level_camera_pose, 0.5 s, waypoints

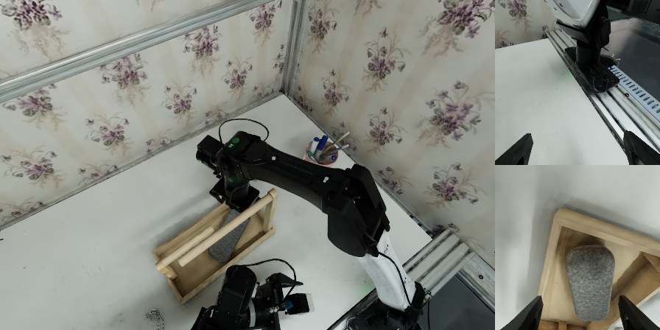R -35 680 290, -8 99 -10, 83 1 -55, 77. L 118 659 47, 91 39 11, 12 -1 -99, 90. Camera 758, 0 85 53, 100 0 0
R491670322492599490583501445077 L530665262591539511512499401090

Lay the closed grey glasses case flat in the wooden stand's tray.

R497662331491599492576502435076
